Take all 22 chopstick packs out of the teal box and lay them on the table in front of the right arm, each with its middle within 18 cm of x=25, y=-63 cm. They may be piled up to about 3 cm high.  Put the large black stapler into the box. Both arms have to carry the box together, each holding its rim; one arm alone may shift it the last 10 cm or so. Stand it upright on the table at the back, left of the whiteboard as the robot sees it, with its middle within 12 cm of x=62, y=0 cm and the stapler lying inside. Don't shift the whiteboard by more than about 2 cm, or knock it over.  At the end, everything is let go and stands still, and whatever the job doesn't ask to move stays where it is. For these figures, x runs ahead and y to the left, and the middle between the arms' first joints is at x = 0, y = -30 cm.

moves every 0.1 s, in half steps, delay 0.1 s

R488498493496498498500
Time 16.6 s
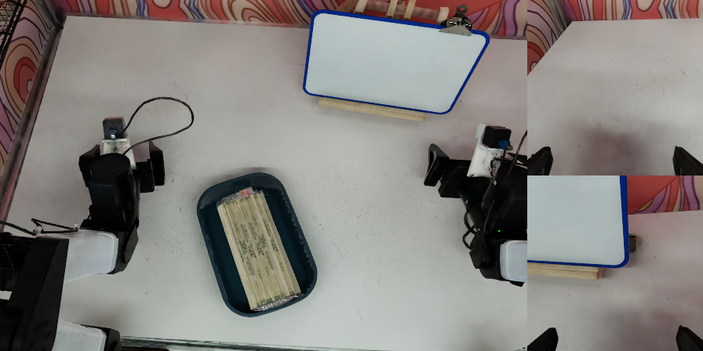C565 R591693356495535593600510501092 L438694355481542589598511516091

R473496488492498498500
R454490475484496495500
R438484468480494493500
R436486462475494492500
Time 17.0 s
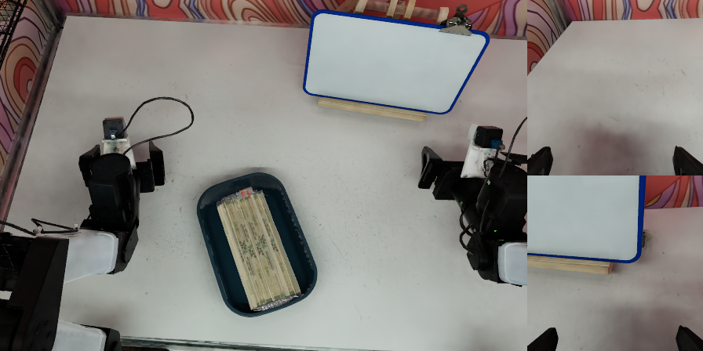C565 R586692354493539592600509504092 L438694355481542589598511516091

R440494462471496492500
R440498462467498492500
R440496462467500492500
R437494458465500490500
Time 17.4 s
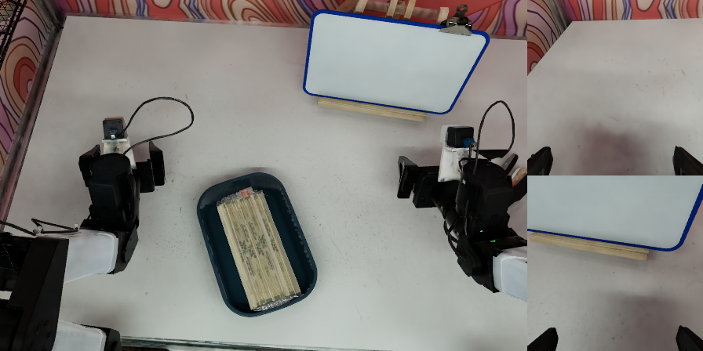C565 R573690348488550586599506511092 L438694355481542589598511516091

R439494456465500490500
R439494454465500488500
R441492452465502488500
R441492450467502488500
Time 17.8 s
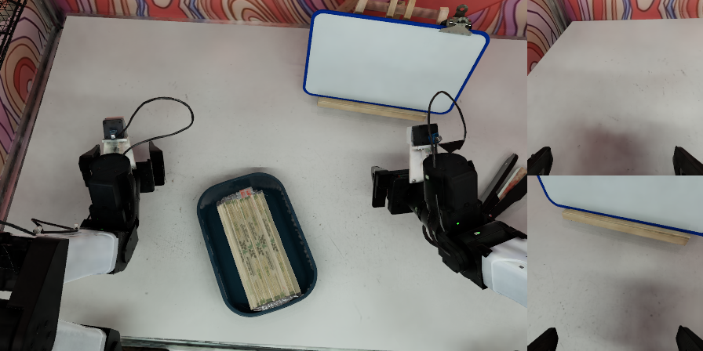C565 R560688342485563577599504516092 L438694355481542589598511516091

R441492450467502488500
R443496449467502486500
R443504449465500484500
R443506449463500484500
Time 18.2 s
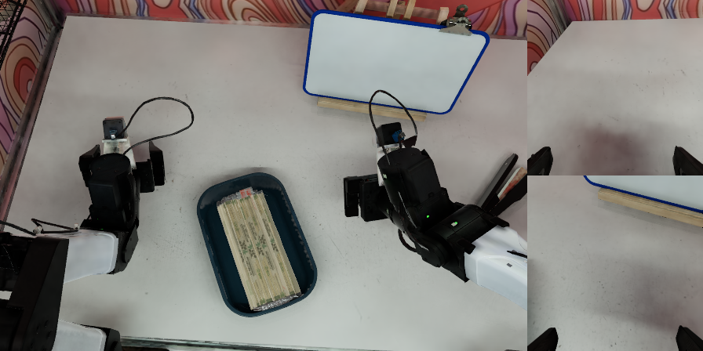C565 R547685336484573567598503520092 L438694355481542589598511516091

R443506447465500484500
R443504447465500484500
R443504447467500484500
R443506447467500484500
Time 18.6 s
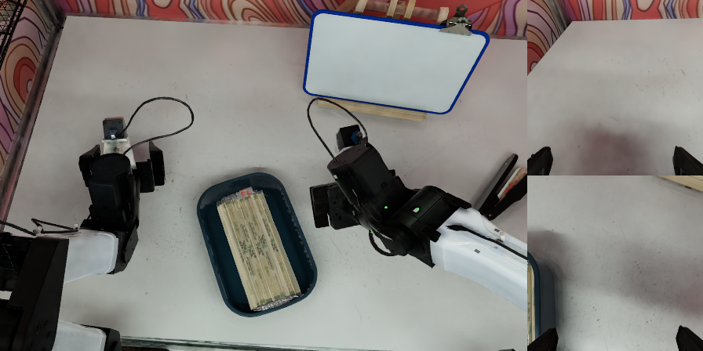C565 R534685329485583553597501525092 L438694355481542589598511516091

R441506446465498484500
R440508444465496484500
R438506442463496484500
R438508440463496484500
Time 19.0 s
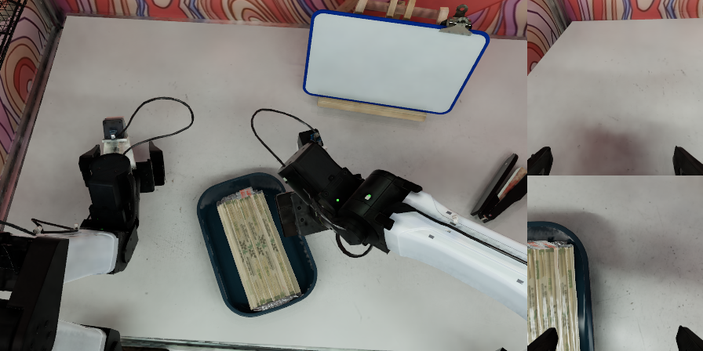C565 R521685323488590541596500529092 L438694355481542589598511516091

R444508439465496486500
R467508450471498488500
R477508453473498488500
R482504461475498488500
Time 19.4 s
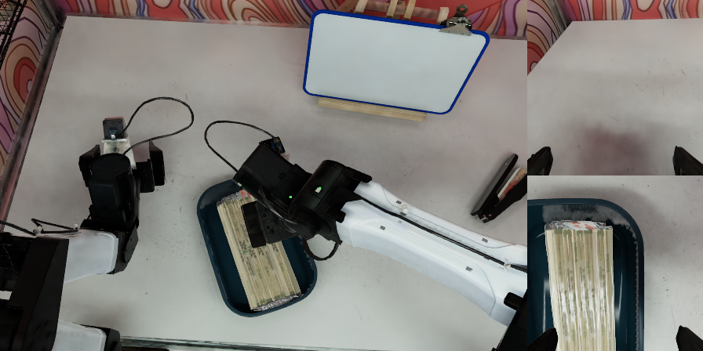C565 R510685317490595528595501532092 L438694355481542589598511516091

R476504463479498489500
R480506463481496489500
R488506467483498489500
R492504472485498489500
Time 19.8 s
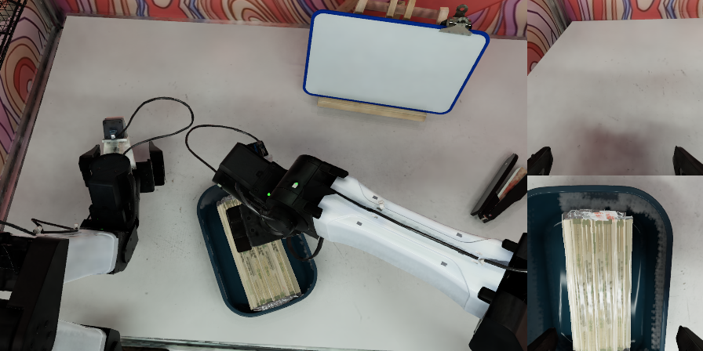C565 R505685314491597522594502534092 L438694355481542589598511516091

R495504476485500491500
R495504476487500491500
R493504476487498491500
R492504474487498491500
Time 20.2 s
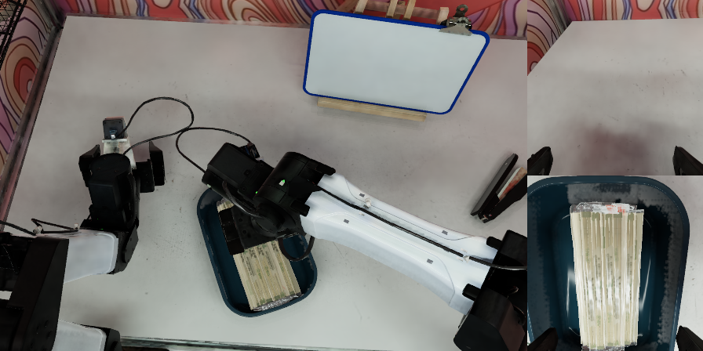C565 R502685313492598518594502534092 L438694355481542589598511516091

R497504478489498491500
R503504480491500491500
R507504484492500493500
R507504486494500492500
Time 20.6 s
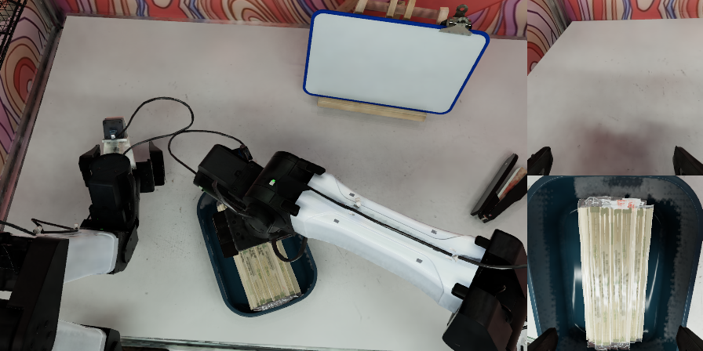C565 R500685311493599515594502535092 L438694355481542589598511516091

R507504488494500492500
R507504490494500492500
R505504490496500494500
R505502492
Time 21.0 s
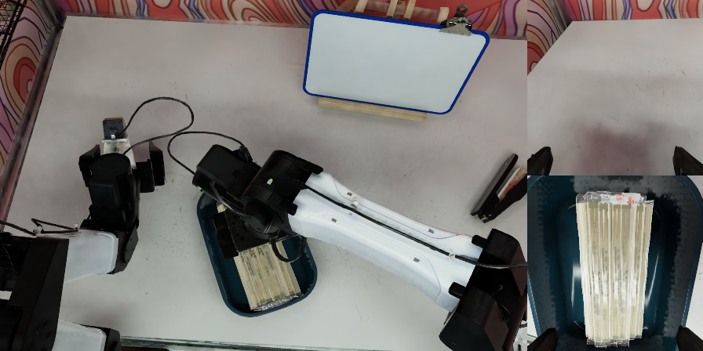C565 R501685311494599513594501535092 L438694355481542589598511516091

R504500494
hold
hold
hold
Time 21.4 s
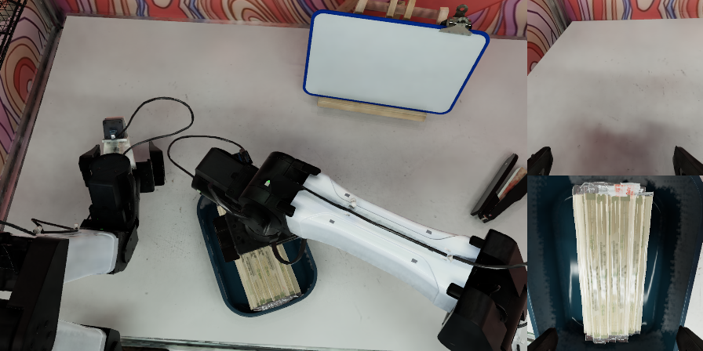C565 R501686310496599512594499535092 L438694355481542589598511516091

hold
R496520502498500500500
R494540500496500498500
R490570501492500498500
R492594500490500497500
R496600498492500497500
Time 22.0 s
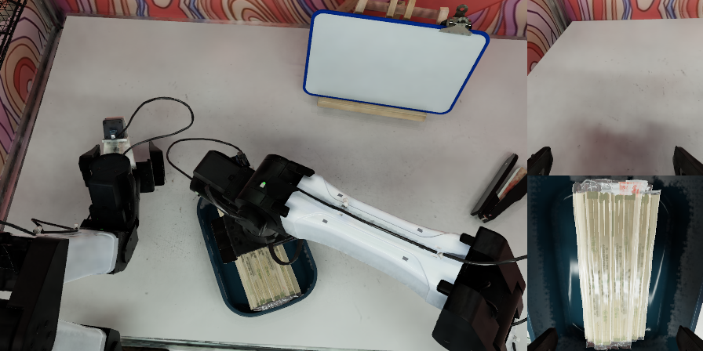C565 R500691309497599510594500535092 L438694355481542589598511516091

R496588502
R494566504
R493550508
R495546508
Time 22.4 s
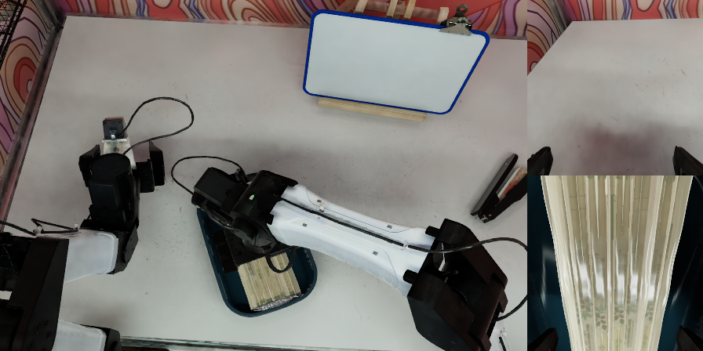C565 R500703308499600507593499535092 L438694355481542589598511516091

R498536506
R502536504
R502532504
R504534502
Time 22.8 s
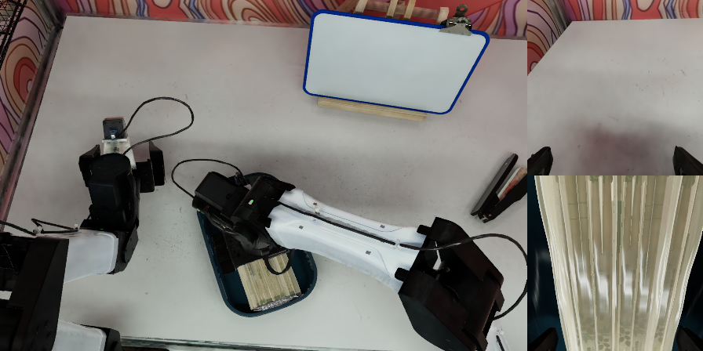C565 R499707309497600508593500535092 L438694355481542589598511516091

R506532502
R508532502
R508532502
R506532502
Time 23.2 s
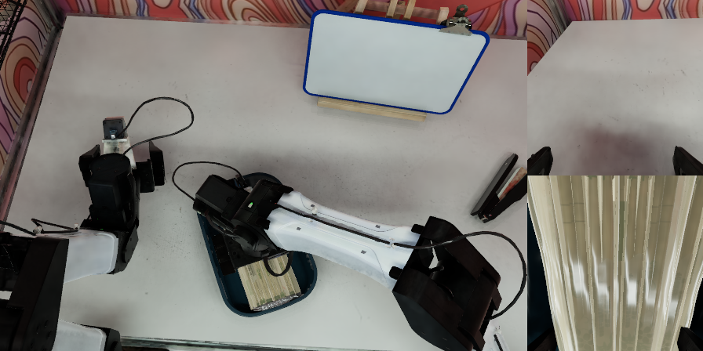C565 R499710309497600508593500536092 L438694355481542589598511516091

R506528500
R506522500
R510522499
R510522499
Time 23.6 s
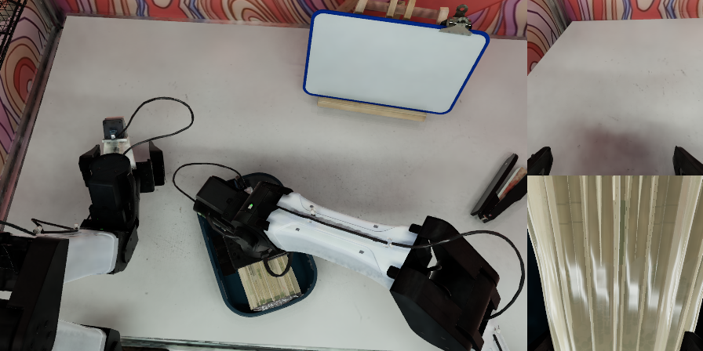C565 R499711309497600508593500536092 L438694355481542589598511516091

R510522499
R510522497
R508522498
R508520498
R508522498
R508522498
R508522498
R508520496
R508522496
R508522498498500498460
R508522498498500498460
R510522495498500496460
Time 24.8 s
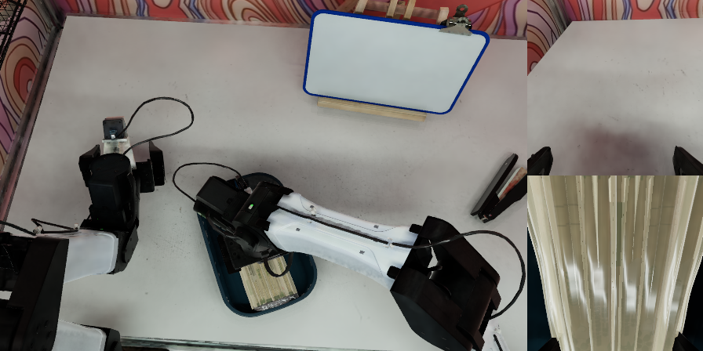C565 R499711310497600509594500535072 L438694355481542589598511516091

R508520494498500496460
R508520496498500496460
R510520495498500496460
R510522495496500496460
